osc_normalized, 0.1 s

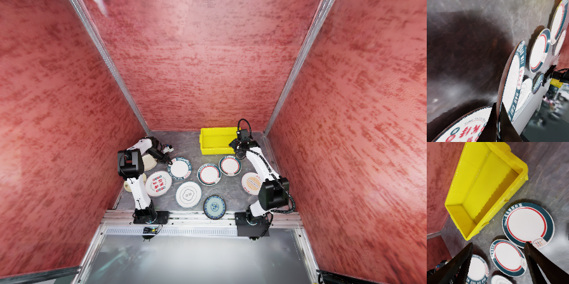R 389 -215 210, 53 15 -83, -58 -66 -49, 71. L 341 250 81, -16 -61 -77, -22 -74 63, 5. Camera -129 -65 924, 63 0 -78, 1 -100 1

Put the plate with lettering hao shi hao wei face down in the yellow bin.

[-0.013, 0.041, 0.010, 0.062, 0.077, -0.011, -0.55, -0.013, -0.054, 0.052, 0.063, -0.095, -0.011, 1.00]
